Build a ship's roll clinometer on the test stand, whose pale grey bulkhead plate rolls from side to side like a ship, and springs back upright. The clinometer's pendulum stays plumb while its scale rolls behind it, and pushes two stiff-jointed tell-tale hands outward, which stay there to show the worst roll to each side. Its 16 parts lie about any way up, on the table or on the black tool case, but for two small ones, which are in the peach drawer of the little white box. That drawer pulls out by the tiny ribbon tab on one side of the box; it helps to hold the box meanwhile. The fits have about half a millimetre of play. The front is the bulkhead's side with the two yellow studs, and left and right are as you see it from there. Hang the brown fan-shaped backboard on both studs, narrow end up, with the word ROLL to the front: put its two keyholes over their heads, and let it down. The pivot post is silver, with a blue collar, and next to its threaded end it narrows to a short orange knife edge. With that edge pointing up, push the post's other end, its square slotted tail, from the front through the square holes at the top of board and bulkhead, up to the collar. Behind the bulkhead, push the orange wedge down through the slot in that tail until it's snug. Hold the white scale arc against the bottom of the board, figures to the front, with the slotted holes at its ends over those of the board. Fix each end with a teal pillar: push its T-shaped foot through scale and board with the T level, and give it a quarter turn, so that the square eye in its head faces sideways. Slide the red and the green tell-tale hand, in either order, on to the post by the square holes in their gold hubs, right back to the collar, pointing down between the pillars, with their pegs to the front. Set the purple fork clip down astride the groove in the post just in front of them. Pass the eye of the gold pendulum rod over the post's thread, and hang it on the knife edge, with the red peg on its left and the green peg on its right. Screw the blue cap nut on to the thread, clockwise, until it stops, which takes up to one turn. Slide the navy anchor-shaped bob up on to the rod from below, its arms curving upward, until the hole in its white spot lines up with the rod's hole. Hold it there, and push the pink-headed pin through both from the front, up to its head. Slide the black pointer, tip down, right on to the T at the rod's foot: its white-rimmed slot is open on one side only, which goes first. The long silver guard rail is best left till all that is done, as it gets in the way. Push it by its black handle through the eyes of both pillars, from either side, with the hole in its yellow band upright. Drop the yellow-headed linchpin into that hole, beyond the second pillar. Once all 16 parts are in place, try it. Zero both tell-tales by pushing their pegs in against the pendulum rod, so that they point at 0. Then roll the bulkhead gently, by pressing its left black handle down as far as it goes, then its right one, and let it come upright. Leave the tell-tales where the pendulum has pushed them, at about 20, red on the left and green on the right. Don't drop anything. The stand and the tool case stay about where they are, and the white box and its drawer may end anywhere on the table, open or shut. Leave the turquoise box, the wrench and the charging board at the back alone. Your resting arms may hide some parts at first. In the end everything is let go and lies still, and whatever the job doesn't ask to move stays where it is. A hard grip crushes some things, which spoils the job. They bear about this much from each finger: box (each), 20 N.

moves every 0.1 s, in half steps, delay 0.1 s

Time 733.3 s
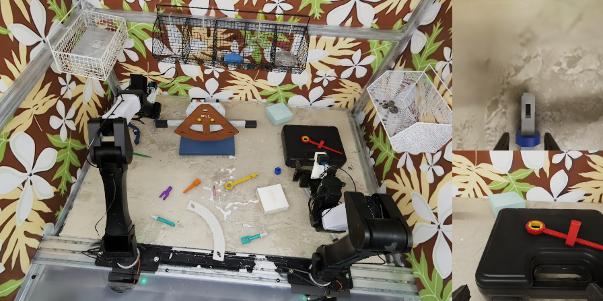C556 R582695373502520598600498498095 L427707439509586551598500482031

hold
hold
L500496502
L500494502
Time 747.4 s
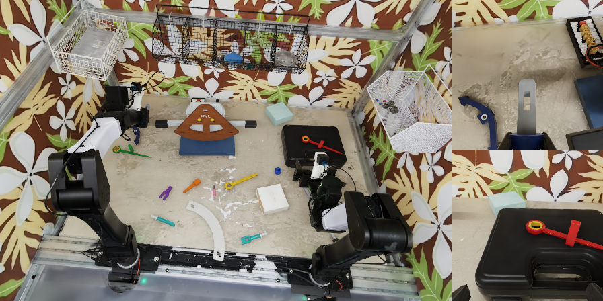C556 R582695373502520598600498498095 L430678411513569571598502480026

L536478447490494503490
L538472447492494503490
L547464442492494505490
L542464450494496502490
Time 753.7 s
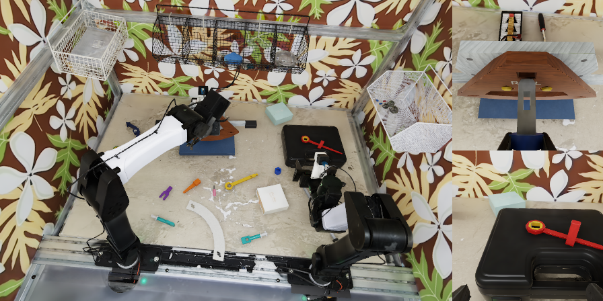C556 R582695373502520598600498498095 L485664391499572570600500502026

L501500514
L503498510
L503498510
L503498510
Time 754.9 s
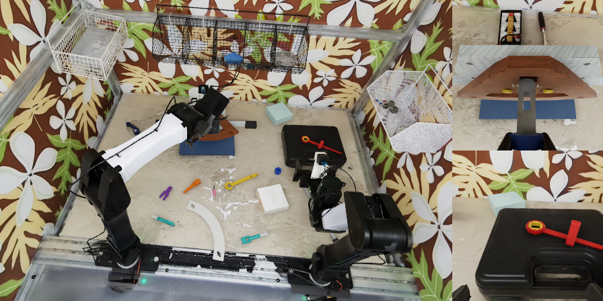C556 R582695373502520598600498498095 L485664392499573569600501500026

L503498510
L503498510
L503498510
L503498510
L502498506
L504498504
L504498498
L505498494
L505498492504500496490
L507498489
L507498489
L505498490
L505498490
L505498490
L505496490
L503494490
L499492492
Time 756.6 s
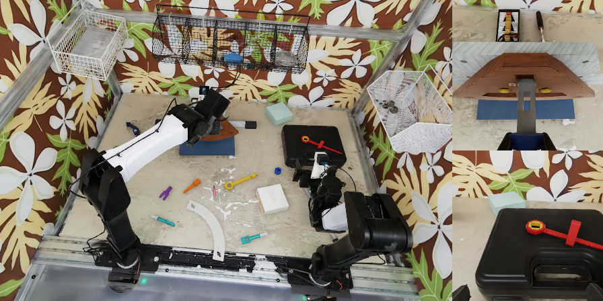C556 R582695373502520598600498498095 L486665392500572569600500500026

L497490492
L495490492
L495492492
L493496493
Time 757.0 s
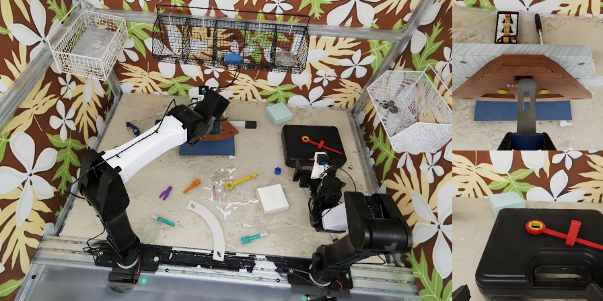C556 R582695373502520598600498498095 L486664392502571571600497500026

L495504492
L496508494494500504490
L496510494494500504490
L496508494494500504490
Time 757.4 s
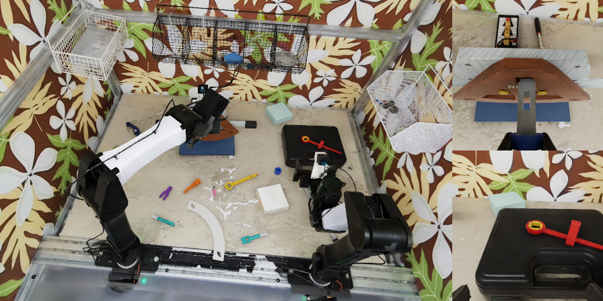C556 R582695373502520598600498498095 L486663392501571571600498501026

L498506496
L498506498
L500506498500500502490
L500506500
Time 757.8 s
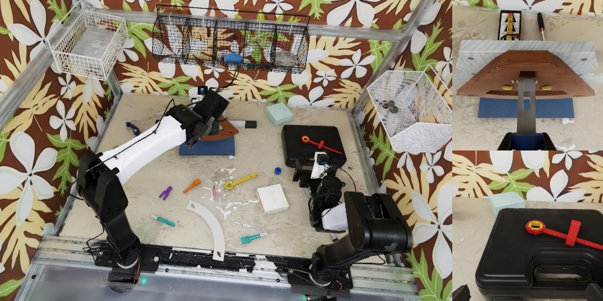C556 R582695373502520598600498498095 L485664391500572570600499501026

L498508498500500504490
L498508498
L498508498
L498508498
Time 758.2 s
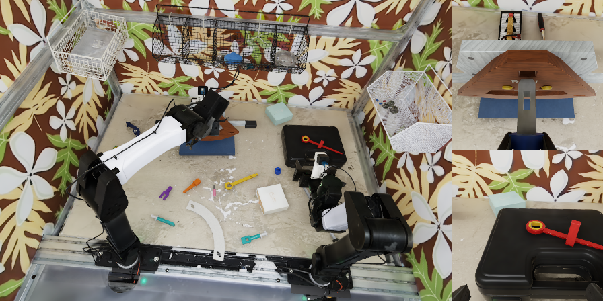C556 R582695373502520598600498498095 L485664391500572570600500501026

L498508500
L498508500
L498508500
L498508498
L498506500
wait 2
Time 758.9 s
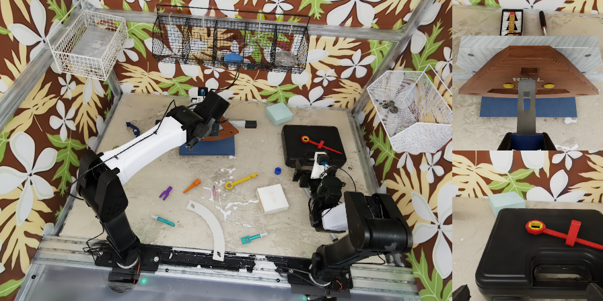C556 R582695373502520598600498498095 L485665390499572569600501501026

hold
L502498502
L502496504
L502494504502500498490
L504494506
L504494506
L504494506
L504494506
L504494506
L504494506
L504494506
L502494506
L502494504
L502496504
hold
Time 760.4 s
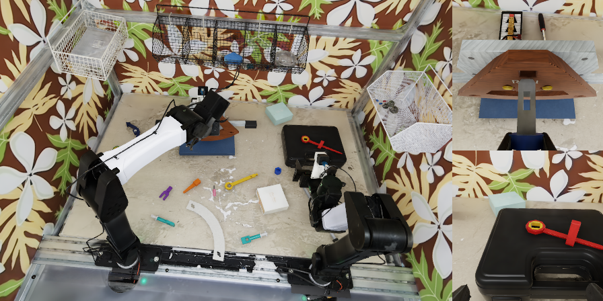C556 R582695373502520598600498498095 L485664391499571570600500501026

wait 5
L500502500
L498502504
L498502506
L501502510
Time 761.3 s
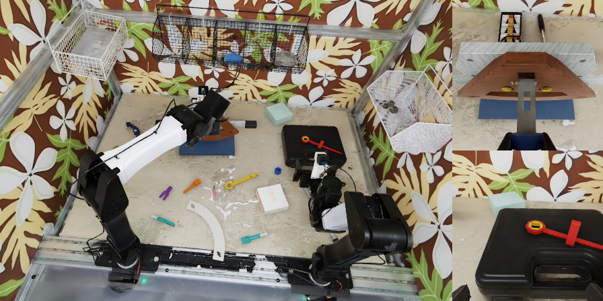C556 R582695373502520598600498498095 L485664391499571570600500501026

L499500512
L499498514
L499498510
L499500510
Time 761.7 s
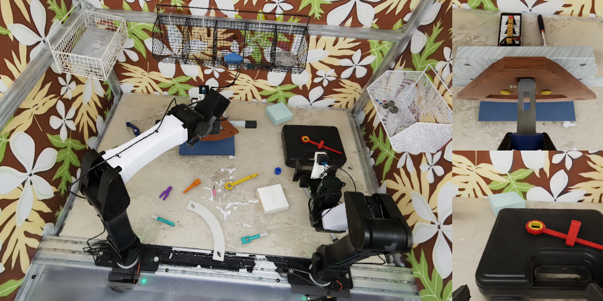C556 R582695373502520598600498498095 L485664393499571570600501501026

L498502506
L500502504
L500504504
L500504502
L500504502
L500504502
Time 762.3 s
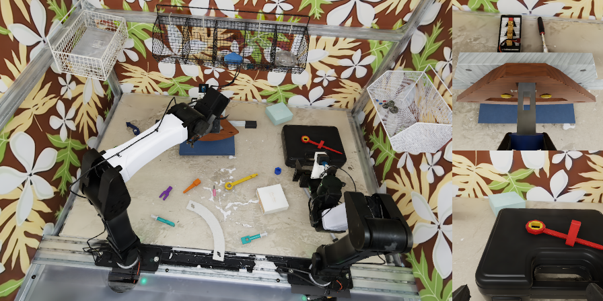C556 R582695373502520598600498498095 L485664393499571570600500501026

L500504502
L500504502
hold
L500504502
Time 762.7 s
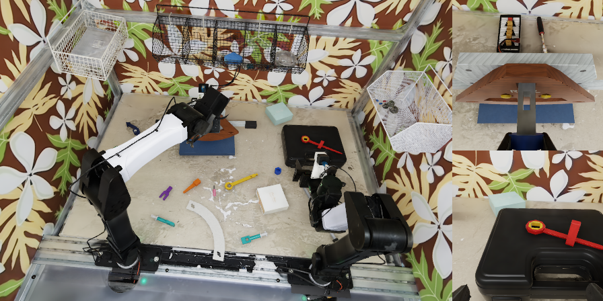C556 R582695373502520598600498498095 L485664393500571570600500500026

L498504502
L498504502
L498504502
L498504502
L498504504
L499504508
L499504510
L499504514498498502490
L501504514
L502504500496500504490
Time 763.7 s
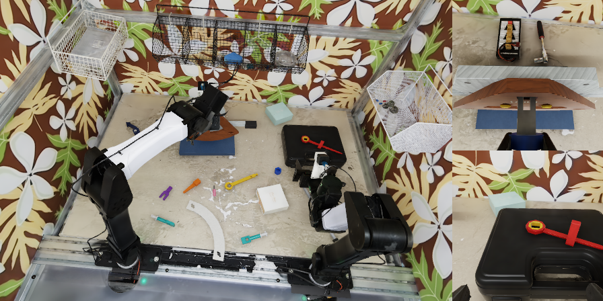C556 R582695373502520598600498498095 L485664397500570571600499502026

L499504492496502506490
L501504486496502506490
L501504486496502504490
L501504486496502504490
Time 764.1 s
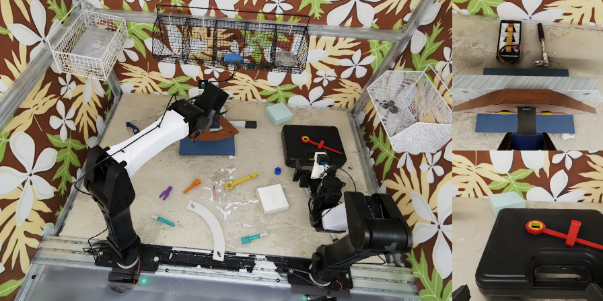C556 R582695373502520598600498498095 L485664398500570571600499501026

L501504486496502504490
L499504486496502504490
L497504488496502504490
L495504490
L495504490
L495504490
L497504490
L497504490
L497502492
L497502492
L499502492
L500502494
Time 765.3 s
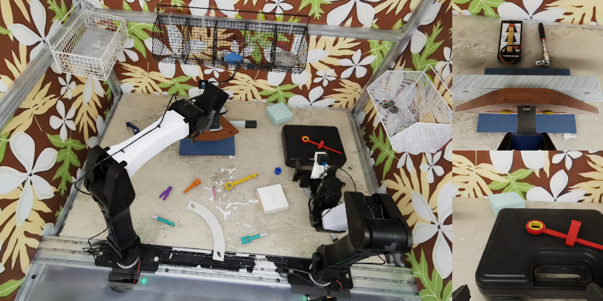C556 R582695373502520598600498498095 L485664398499570571600500501026

L498502494
L498502494
L500502496
hold
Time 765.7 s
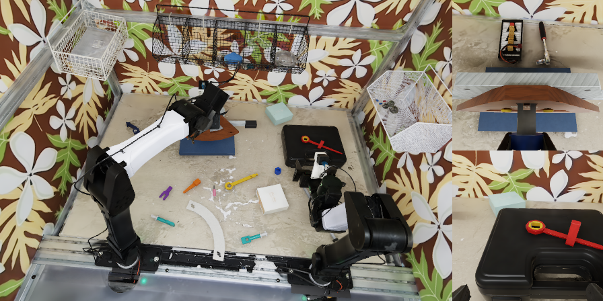C556 R582695373502520598600498498095 L485664397499571571600501501026

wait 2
L500502504
L499502508
L499502516
L500502522
L502502524
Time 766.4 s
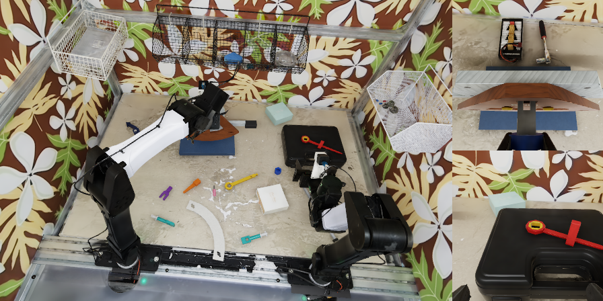C556 R582695373502520598600498498095 L485663396499572570600501500026

L504506530500500498490
L505506536
L505506542
L506508544
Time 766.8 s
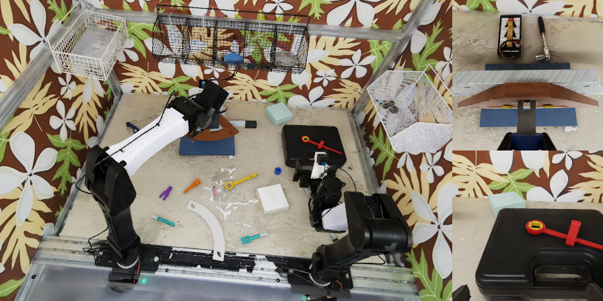C556 R582695373502520598600498498095 L485663397500573568600501499026

L505508542506498496490
L505508538506498496490
L505508538506498496490
L505508538506498496490
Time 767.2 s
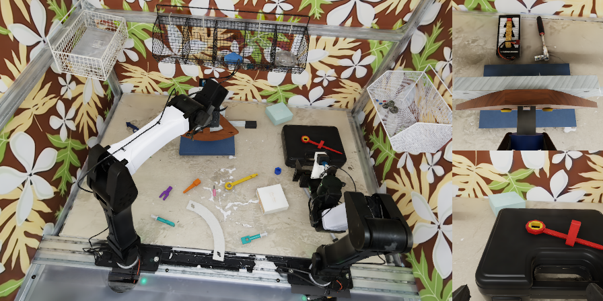C556 R582695373502520598600498498095 L485663398500574567600501499026

L503508538506498498490
L505508538508496497490
L505508534508496497490
L504506520
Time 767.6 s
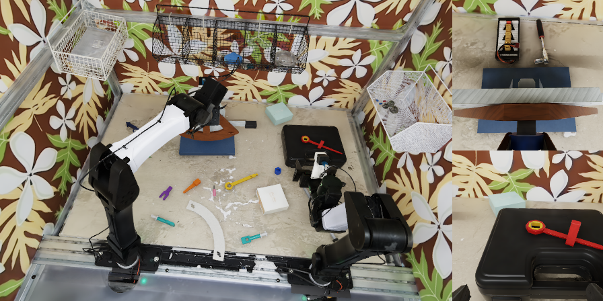C556 R582695373502520598600498498095 L485664401500573569600500500026

L503504510
L504504504
L504504500
L502504500
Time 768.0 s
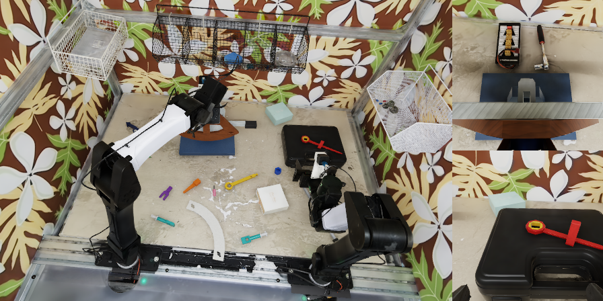C556 R582695373502520598600498498095 L485664403500572570600500500026

L502504498
L502504498
L502504498
L502504498
L502504498
L502504498
L502504498
L502504498498502500514
L502502498498502500512
L502502498498502500511
L500486500
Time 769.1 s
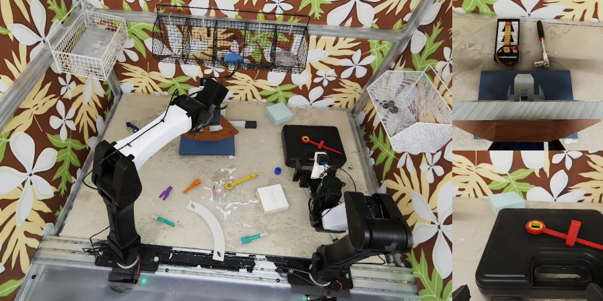C556 R582695373502520598600498498095 L486668402500574567600501499037

L496468500508498495500
L496466500508498495500
L496466500508498495500
L496466500508498495500
L500464494508500495500
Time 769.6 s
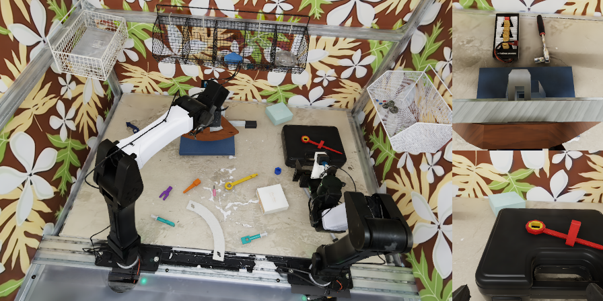C556 R582695373502520598600498498095 L486668402500574567600501499037

L501464490506500498500
L502462480
L502460472
L500452456
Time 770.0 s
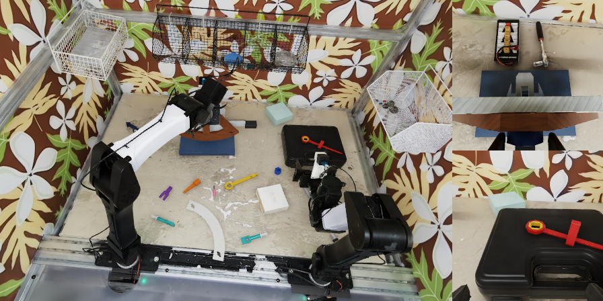C556 R582695373502520598600498498095 L485663401501573569600500499037

L500440446
L496446452
L493458462
L492482479500494502500
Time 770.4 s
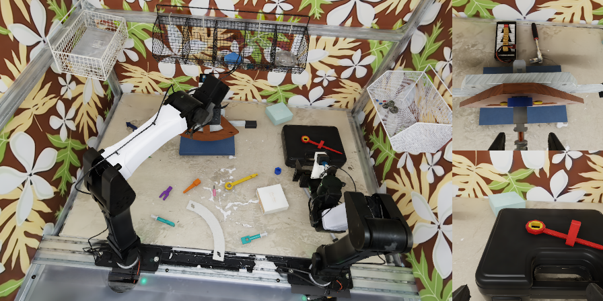C556 R582695373502520598600498498095 L486654393503572570600499497037

L493500489498494502500
L498504494
hold
hold
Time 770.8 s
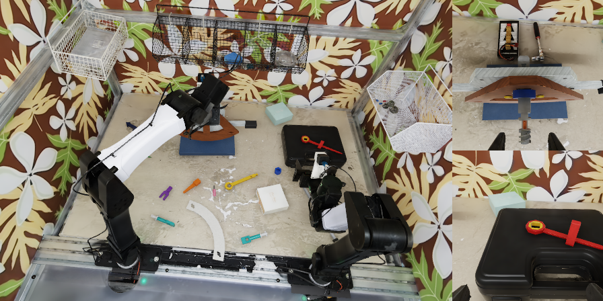C556 R582695373502520598600498498095 L485654392502572569600499498037

hold
hold
hold
hold
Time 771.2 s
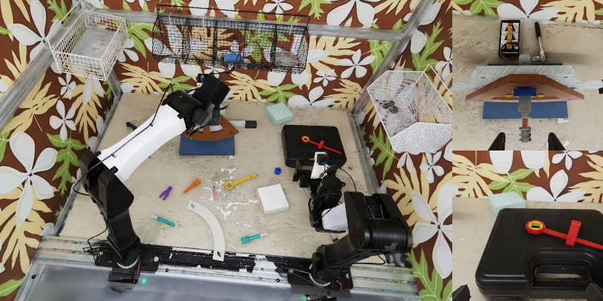C556 R582695373502520598600498498095 L485654392501572569600499500037

hold
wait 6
L491514491496506502500
L482526481494512502500
L473546462490522505500
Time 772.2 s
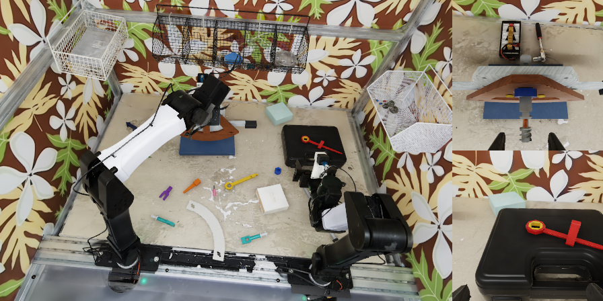C556 R582695373502520598600498498095 L485655391500573569600501499037

L472554446488530503500
L474550446490532501500
L480552451492536499495
L486558455492538499495
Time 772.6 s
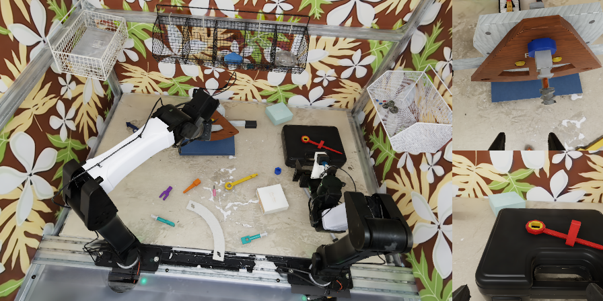C556 R582695373502520598600498498095 L479664381505578563599504487035

L486568455492540499500
L496546470494532496500
L498546470496532496500
L499550468498534494500
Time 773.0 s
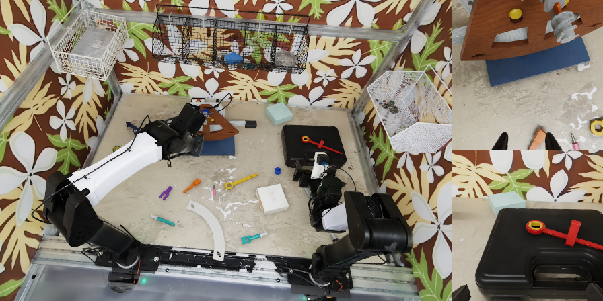C556 R582695373502520598600498498095 L475673375512581557596505473032

L490570455496538496500
L493552466498532496500
L498548470498534496500
L499552468500536494500
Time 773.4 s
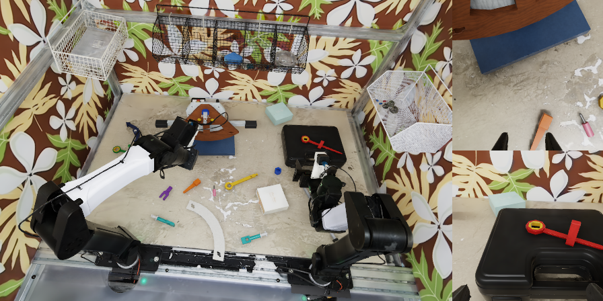C556 R582695373502520598600498498095 L472683368519583552591504460032

L492568456496540496500
L495554464498532496500
L499550466498534494495
L501550466500534494495
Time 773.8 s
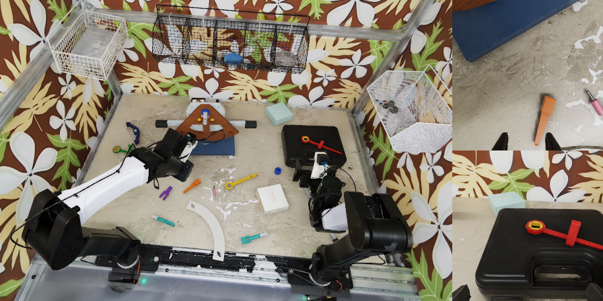C556 R582695373502520598600498498095 L469692362524585546585504447030

L495556462498534494500
L497552464498532494500
L504532478500526494500
L507524481501524492500
